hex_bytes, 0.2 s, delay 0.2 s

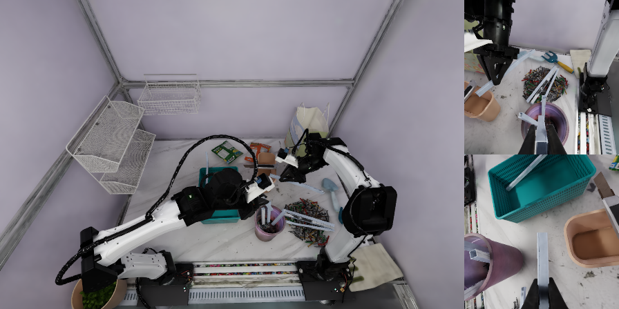R 208 675 440, -69 72 -3, 24 27 93, 9. L 101 561 284, 85 48 23, 26 1 -97, 9. Camera 877, 0 76 65, 100 0 0

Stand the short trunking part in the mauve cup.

6D387479D6EF7A6A6DEE18CB8018107DF82A836EE6
